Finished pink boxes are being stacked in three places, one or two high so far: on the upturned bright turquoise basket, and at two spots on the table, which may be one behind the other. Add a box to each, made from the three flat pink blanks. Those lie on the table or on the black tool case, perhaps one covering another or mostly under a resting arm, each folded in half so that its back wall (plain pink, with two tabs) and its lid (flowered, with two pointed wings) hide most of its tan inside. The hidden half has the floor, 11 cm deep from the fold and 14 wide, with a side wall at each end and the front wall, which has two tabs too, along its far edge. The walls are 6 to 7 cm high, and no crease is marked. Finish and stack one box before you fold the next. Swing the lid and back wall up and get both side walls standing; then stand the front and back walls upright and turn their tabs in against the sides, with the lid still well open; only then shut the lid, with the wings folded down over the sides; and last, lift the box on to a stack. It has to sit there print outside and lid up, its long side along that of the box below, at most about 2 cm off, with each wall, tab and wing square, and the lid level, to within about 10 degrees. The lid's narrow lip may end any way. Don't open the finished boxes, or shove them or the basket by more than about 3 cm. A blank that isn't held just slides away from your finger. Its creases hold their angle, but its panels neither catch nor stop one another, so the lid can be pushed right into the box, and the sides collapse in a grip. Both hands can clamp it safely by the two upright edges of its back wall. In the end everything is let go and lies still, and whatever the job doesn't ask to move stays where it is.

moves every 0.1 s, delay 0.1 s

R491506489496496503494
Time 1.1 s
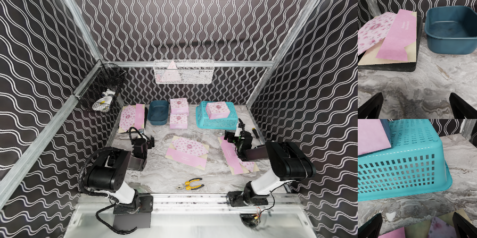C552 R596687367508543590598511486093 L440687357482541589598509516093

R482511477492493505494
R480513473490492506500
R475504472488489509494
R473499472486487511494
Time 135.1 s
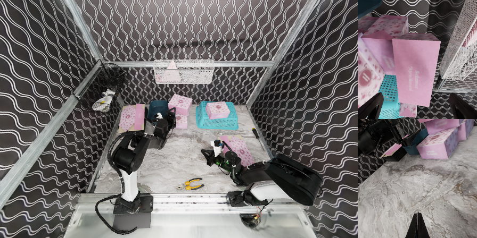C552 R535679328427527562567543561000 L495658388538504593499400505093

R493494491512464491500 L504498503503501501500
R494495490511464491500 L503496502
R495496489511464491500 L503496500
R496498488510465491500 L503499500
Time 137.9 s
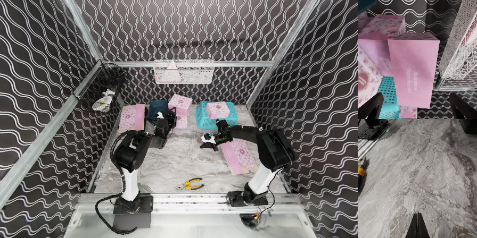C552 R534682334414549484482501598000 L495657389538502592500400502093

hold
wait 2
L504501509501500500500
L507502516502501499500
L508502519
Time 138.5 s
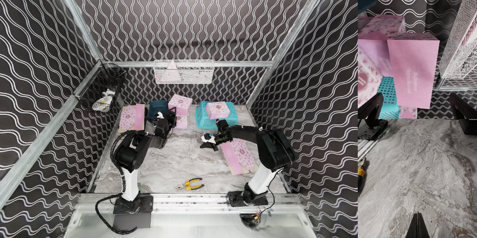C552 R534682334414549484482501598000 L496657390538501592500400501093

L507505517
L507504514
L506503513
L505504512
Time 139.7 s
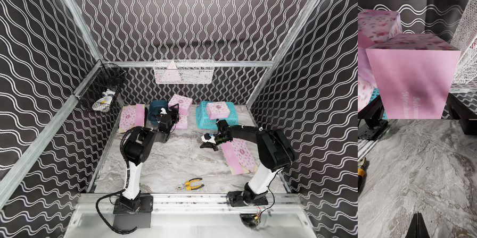C552 R534682334414549484482501598000 L500658399539499592499400499084

L501503502499500500493
L501502502
L501501502
L501501502
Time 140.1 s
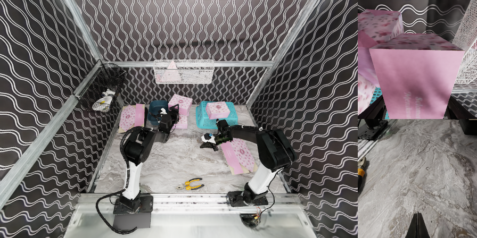C552 R534682334414549484482501598000 L500658399539500592499400500077

L501501502
L500502501
L500502501
hold
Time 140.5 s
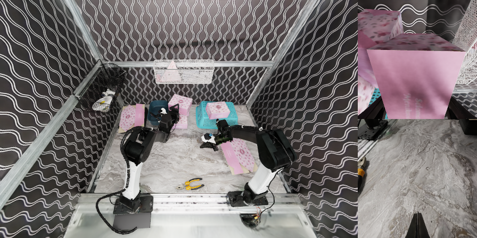C552 R534682334414549484482501598000 L500659400539500592499400500077

hold
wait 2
L500499500501500500495
L500499500501500500495
L500499500500500500494
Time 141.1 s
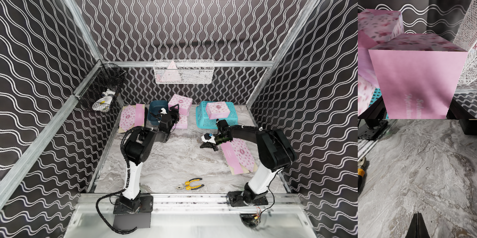C552 R534682334414549484482501598000 L500659400539500592499400500074

hold
L500498499
L500498500
L500498500
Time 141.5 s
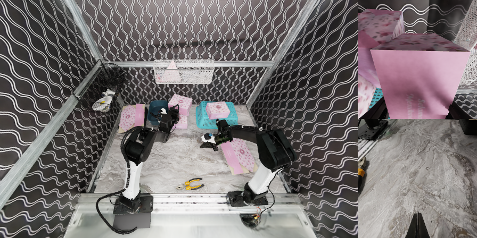C552 R534682334414549484482500598000 L500659400539500592499400501070

L499498500
L500498500
L500498499
L500498499
L500498500
L499498500
hold
L500498500
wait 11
L500498500
hold
hold
hold
hold
hold
hold
L500498499
L500497499
L500496499
L499495500
L499492500
L499490500
L500486499
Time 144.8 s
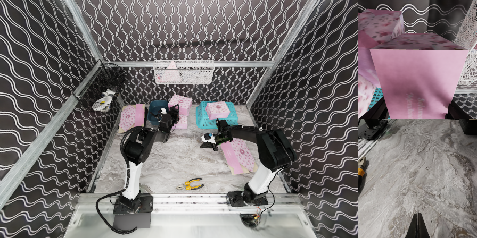C552 R534682334414549484482500598000 L500659400539501592499400501070

L500483499
L501486500
L501490500
L500494500
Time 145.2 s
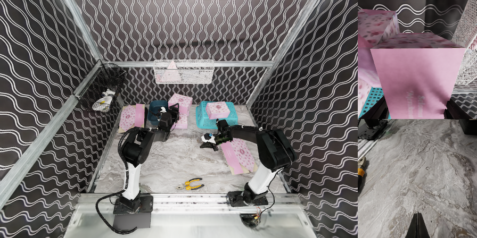C552 R534682334414549484482500598000 L500655400539501592499400501070

L500496500
L500496500
L500495500
L500495500
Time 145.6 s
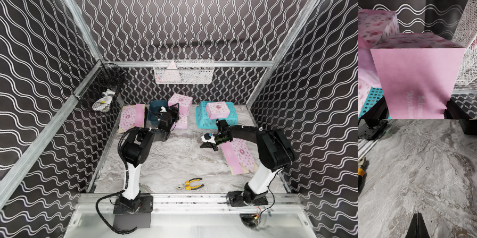C552 R534682334414549484482500598000 L500656400539501592500400502070

L500495500
L500495500
L500495500
L500496500
L500496500
L500497500
L500498500
L500498500
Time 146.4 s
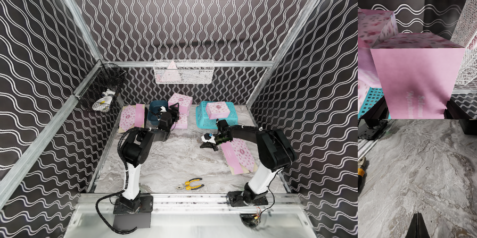C552 R534682334414549484482500598000 L500655400539501592499400501070

hold
hold
hold
hold
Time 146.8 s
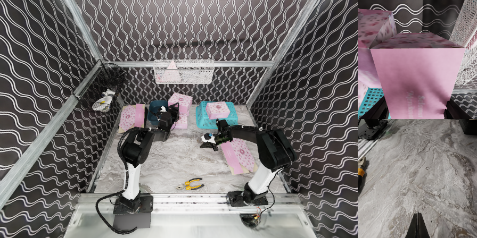C552 R534682334414549484482500598000 L500654400539500592499400500070

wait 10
L500503500
L500506500
L500508500
L500511500
L500516500
L500518500
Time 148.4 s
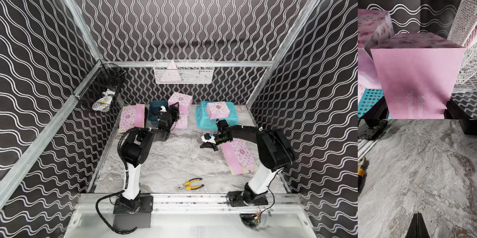C552 R534682334414549484482500598000 L500653400539498592498400498070

L500520500
L500523501497500502500
L500524501496500502495
L500525501496500502495
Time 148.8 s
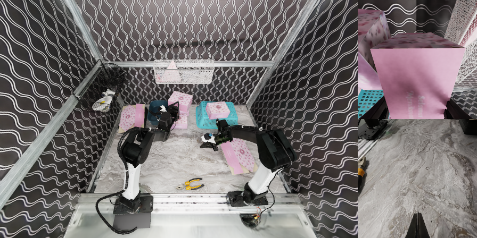C552 R534682334414549484482500598000 L500652400539496592497400496069

L500522500496500502495
L500514499497500501508
L500506499
hold
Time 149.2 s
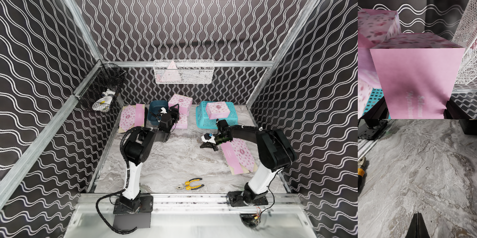C552 R534682334414549484482500598000 L500657400539499592499400500069

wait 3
L500498500
L500495500
L500489497
L500482495500501500500
L500479489500504500500
L499473483501506500500
L500473476502508500500
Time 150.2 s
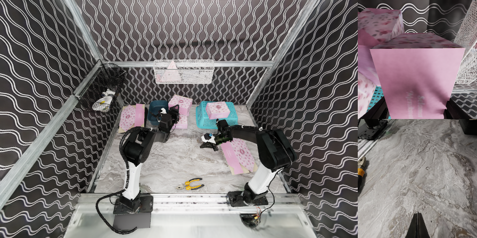C552 R534682334414549484482500598000 L501658398540502591500400502069

L499475473502510500500
L497480469501512500500
L496482466501513500500
L496480462500515501500
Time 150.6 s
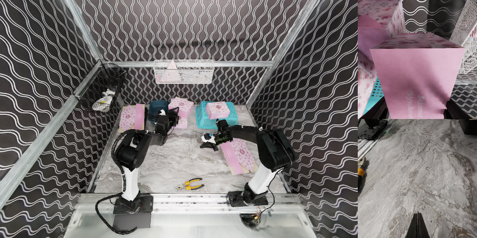C552 R534682334414549484482500598000 L500657390549505587501400505069

L497478459500517501500
L498478456500519502500
L498480454499520503500
L499485452498521504500
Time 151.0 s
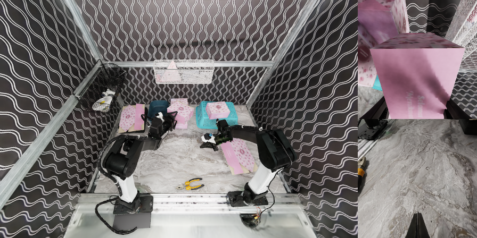C552 R534682334414549484482500598000 L498655377561508579502400508069

L500489450496521505500
L501496449496522507500
L501502448495522507500
L501509449495523508500
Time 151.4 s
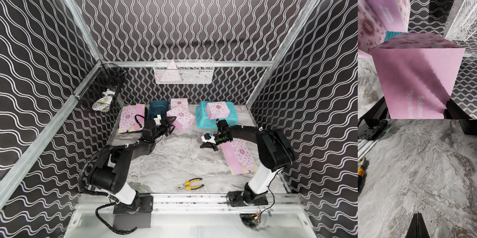C552 R534682334414549484482500598000 L496652361576514563509401511069

L501515449495522508500
L501511462497517506500
L501514462497516506500
L501515462498517506500
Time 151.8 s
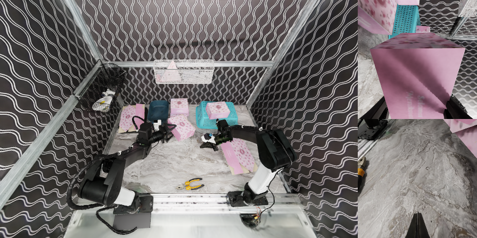C552 R534682334414549484482500598000 L495657351584521550517402514069

L500511469499513505500
L500513468499514505500
L500517466500515505500
L499522463499516506500
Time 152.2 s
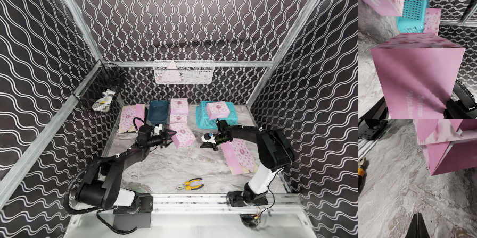C552 R534682334414549484482500598000 L495663342588527538524404514069

L500526462499516506500
L500525466500515505500
L500524470500513504500
L500517479500510502500
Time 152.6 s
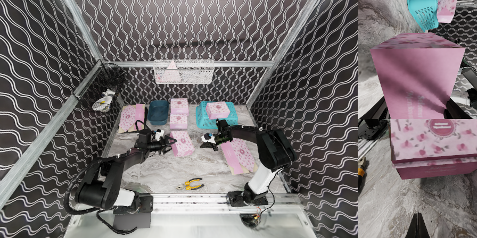C552 R534682334414549484482500598000 L495671333591533526531406512069

L500517484500508501500
L500516487500507501500
L500515488499506500500
L500512492500504500500
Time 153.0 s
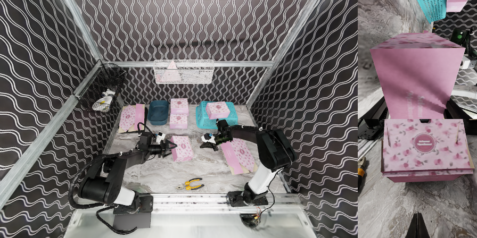C552 R534682334414549484482500598000 L495677329591536520534407510069

L500509494500503499500
L500507496501503499500
L500505497501503498500
L500504497501502498500
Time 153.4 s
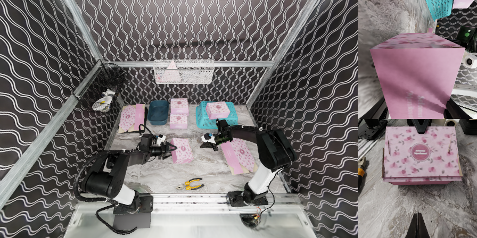C552 R534682334414549484482500598000 L495682327591537518536407510069

L499504495501502498500
L499503495
L499500497
L500498498
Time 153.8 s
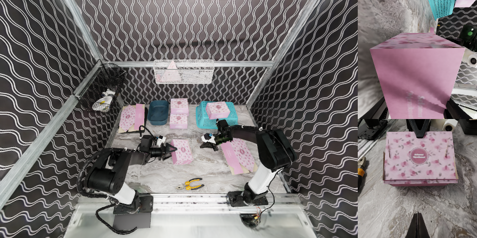C552 R534682334414549484482500598000 L495684327591537518535407510069

L500498498
L500498497
L499498497
L499498497
